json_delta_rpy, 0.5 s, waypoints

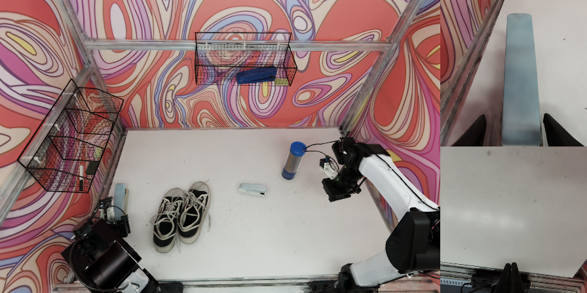R 260 -302 148, 0 0 -100, 17 -99 -1, 0. L 253 470 29, 80 13 -59, 18 -98 1, 62. Camera -132 95 884, 65 -2 -76, -2 -100 0

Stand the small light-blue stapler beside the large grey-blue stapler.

{"right": {"position": {"x": -0.4, "y": 0.2, "z": -0.4}, "rotation": {"roll": 0.0, "pitch": 0.1, "yaw": 0.0}}, "left": {"position": {"x": -37.4, "y": -7.9, "z": 31.1}, "rotation": {"roll": 0.3, "pitch": -0.4, "yaw": -0.6}}}
